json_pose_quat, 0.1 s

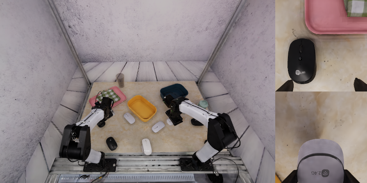R 272 -197 96, 8 -14 -99, -91 -41 -1, 61. L 311 319 79, 33 26 -91, 62 -79 0, 85. Camera -124 63 885, 65 0 -76, -1 -100 -1
{"right": {"position": [0.272, -0.197, 0.096], "rotation": [0.039, 0.837, -0.541, 0.072], "gripper": 0.061}, "left": {"position": [0.311, 0.319, 0.079], "rotation": [0.069, -0.923, -0.320, -0.204], "gripper": 0.085}}

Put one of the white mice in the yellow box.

{"right": {"position": [0.288, -0.164, 0.101], "rotation": [0.053, 0.895, -0.438, 0.068], "gripper": 0.056}, "left": {"position": [0.298, 0.331, 0.073], "rotation": [0.063, -0.932, -0.309, -0.180], "gripper": 0.086}}
